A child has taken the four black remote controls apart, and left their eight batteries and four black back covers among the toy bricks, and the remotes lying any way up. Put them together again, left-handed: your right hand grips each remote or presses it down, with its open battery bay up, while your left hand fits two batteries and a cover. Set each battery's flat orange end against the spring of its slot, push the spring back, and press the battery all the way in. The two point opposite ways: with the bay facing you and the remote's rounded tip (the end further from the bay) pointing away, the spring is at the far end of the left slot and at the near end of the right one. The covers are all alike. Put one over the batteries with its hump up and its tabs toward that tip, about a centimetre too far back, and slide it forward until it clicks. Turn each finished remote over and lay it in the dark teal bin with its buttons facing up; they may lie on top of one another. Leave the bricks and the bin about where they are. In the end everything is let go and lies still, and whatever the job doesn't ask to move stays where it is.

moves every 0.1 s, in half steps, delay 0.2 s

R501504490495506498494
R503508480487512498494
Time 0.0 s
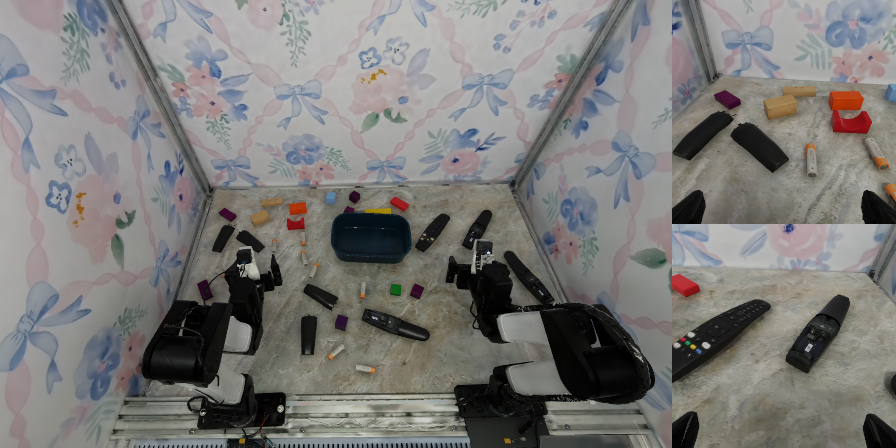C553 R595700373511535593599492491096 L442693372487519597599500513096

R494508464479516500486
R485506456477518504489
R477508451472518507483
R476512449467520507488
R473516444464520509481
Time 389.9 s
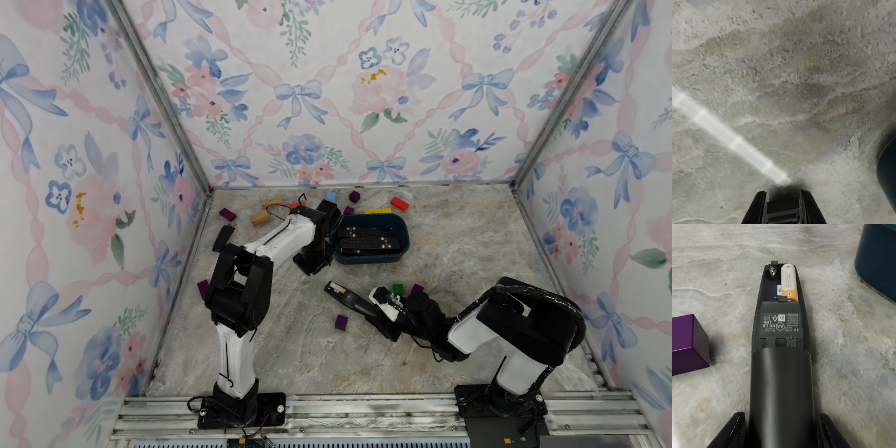C553 R523716341427550548554499584039 L482706371495600508572498569021

L449472560511542508500
L445470565514544508500
L444470568514546508500
L449470565513542507500
L446470567513536507500
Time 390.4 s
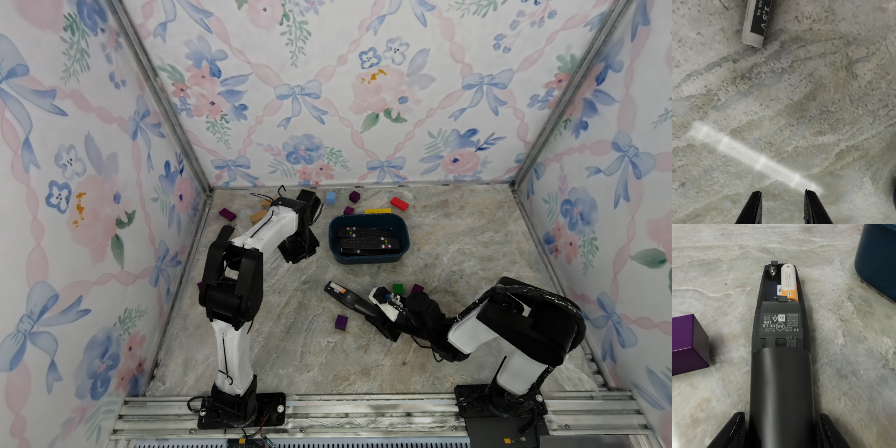C553 R523716341427550548554499584039 L471705380493599511586501551026

L450472562512532505500
L455472559511528503500
L460474552511524503500
L476474539510518501500
L484480532509514500500
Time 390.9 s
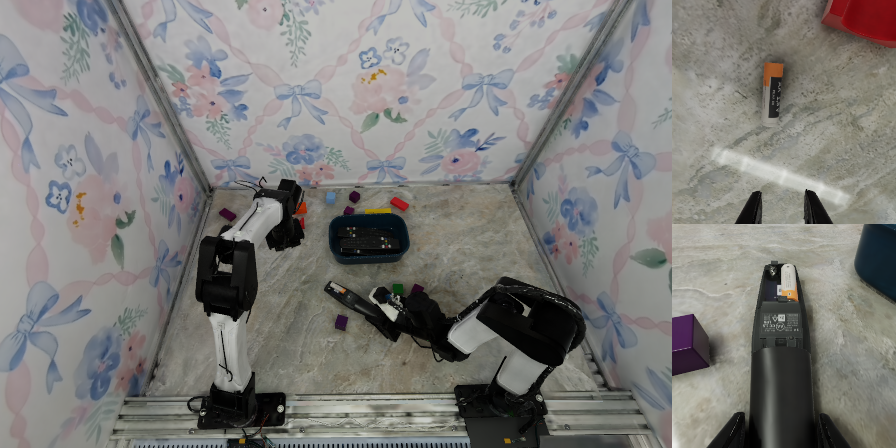C553 R523716341427550548554499584039 L460704390492598515593502536026

L488484532509510500500
L484486534508506498500
L485486531508504498500
L486484533510504497500
L493486529510504497500
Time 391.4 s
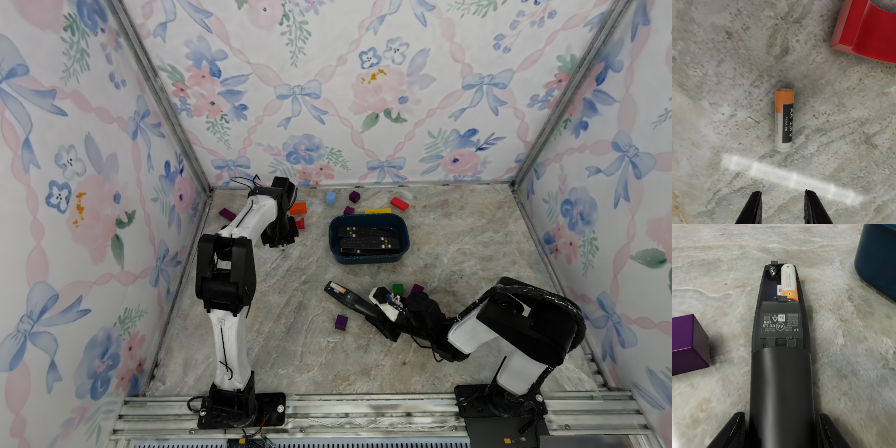C553 R523716341427550548554499584039 L456706393491598515595504531026

L499488528509504495500
L503490526508504493500
L504486523510504494500
L501480522510504494500
L503476521510504494500
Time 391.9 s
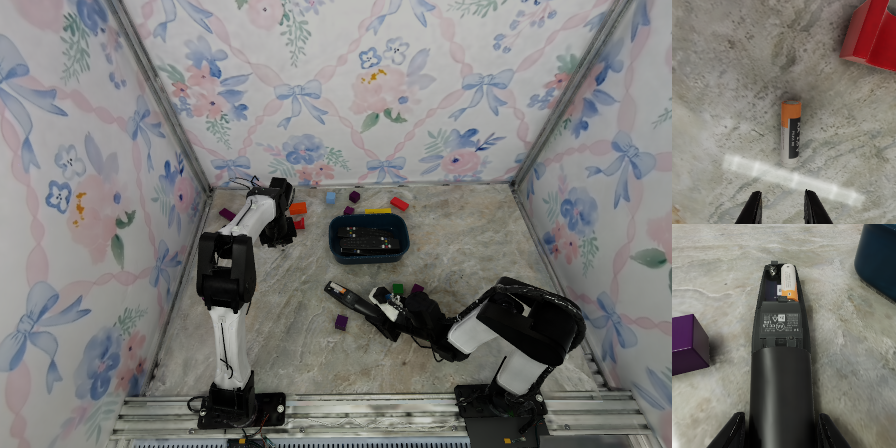C553 R523716341427550548554499584039 L455708394492599515595504530026

L503478517509502495500
L502478515509502495500
L502478515509502495500
L501478513507502496500
L500478512505502497500
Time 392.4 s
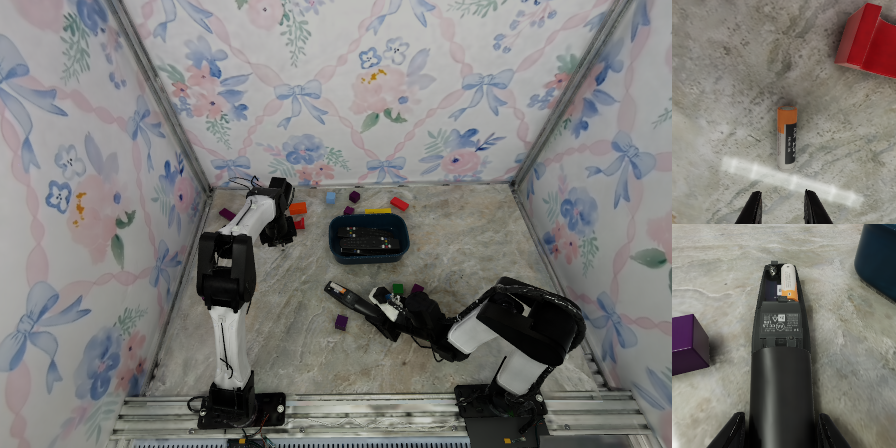C553 R523716341427550548554499584039 L455708395493598516595502530026

L501480511506502499500
L501484506
L502490499
L502492499
L502492499
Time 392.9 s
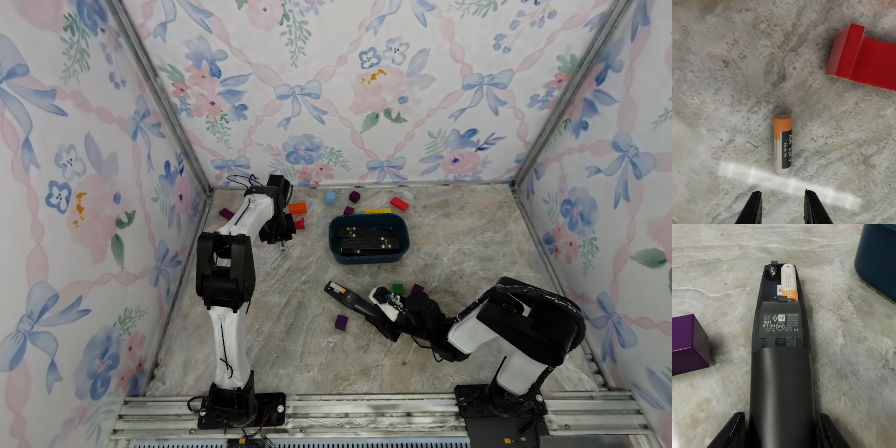C553 R523716341427550548554499584039 L455706397494598518596500529026

L500492500
L500492500
L502496499
hold
hold
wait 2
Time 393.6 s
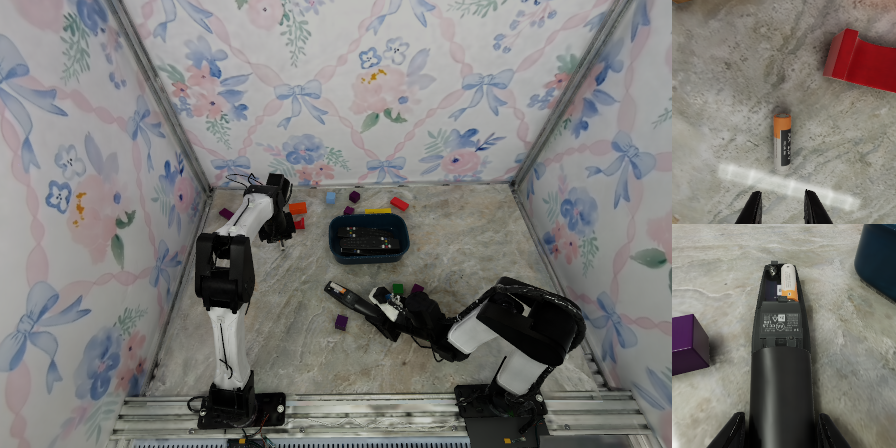C553 R523716341427550548554499584039 L455705397494598519596500529026

L498520501
L498534505
L497544506
L497540506500498500500
L496544505
L497548502
L495548503
L495548503
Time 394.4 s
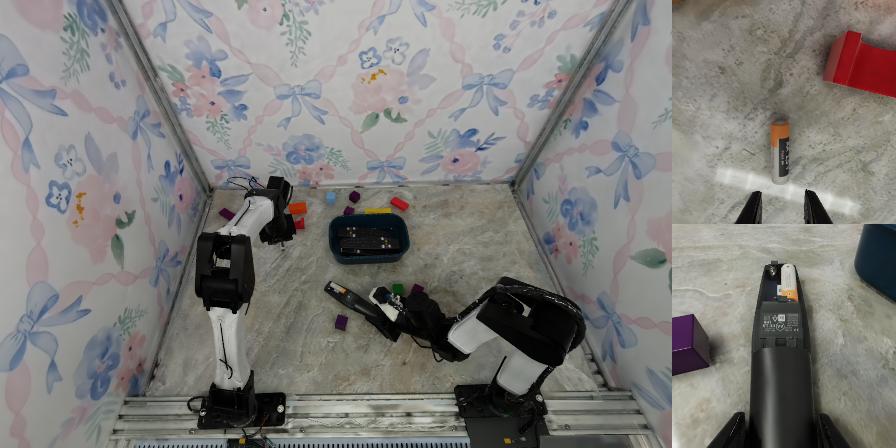C553 R523716341427550548554499584039 L455708397495598521596499529026

L495550503
L493554499492498502500
L494558497492498502500
L494554497492498502500
L493548495492498502500
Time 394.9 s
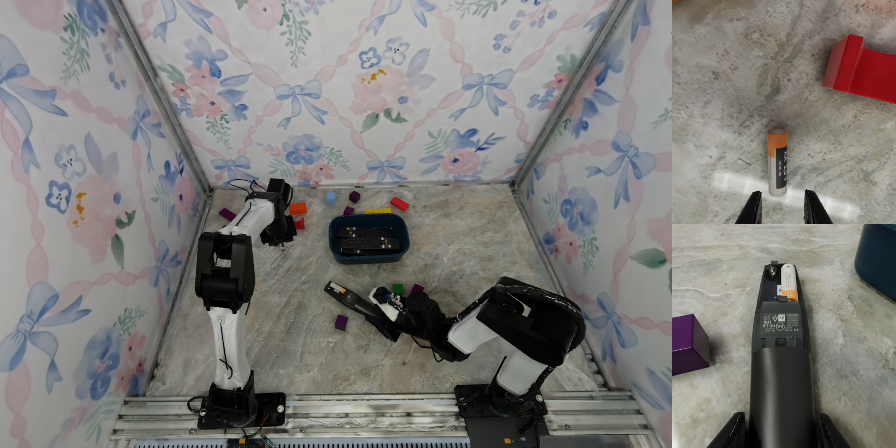C553 R523716341427550548554499584039 L455710398495597523596498529026

L494542497492498502500
L493542495492498502500
L493542495492498502500
L493542495492498502500
L492536493492498502500
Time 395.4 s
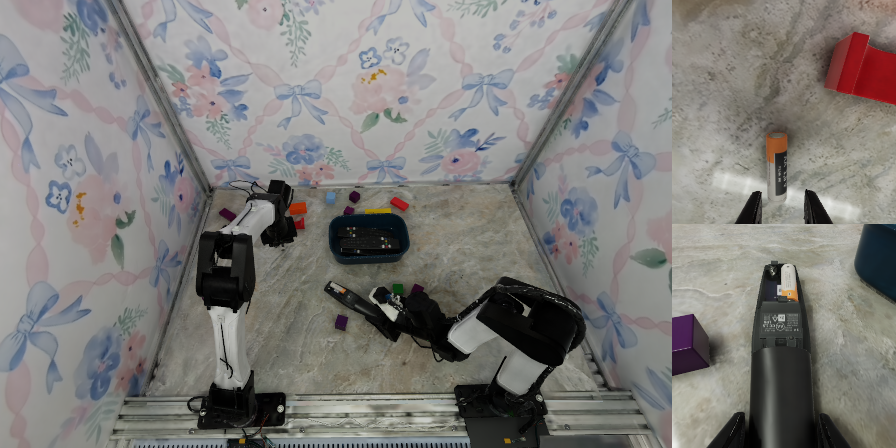C553 R523716341427550548554499584039 L455711398495597523596498529026

L493524495494498501500
L495506498
L497498502
L498496501
L498496501
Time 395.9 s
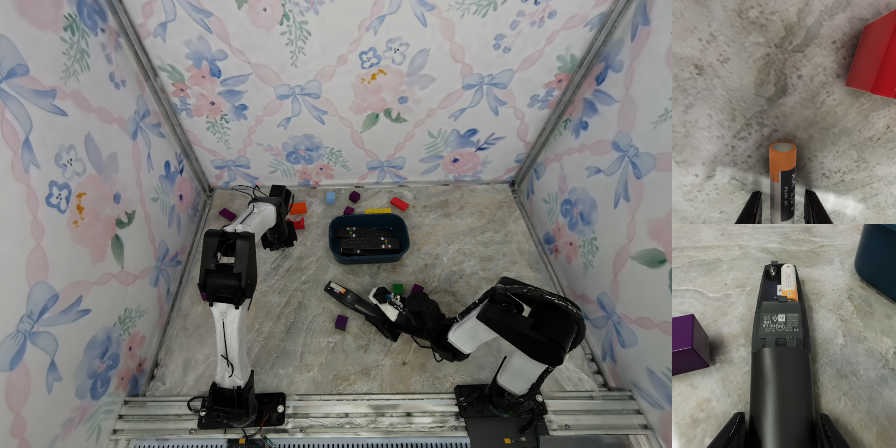C553 R523716341427550548554499584039 L455717398494598519596500529026

L498496501
L500496500
L500496500
L501496502
L501496502
L501496502
hold
L501496502500500500473
L501496502500500500473
L501496502502500499488
L501498502500500500488
L500500500500500500488
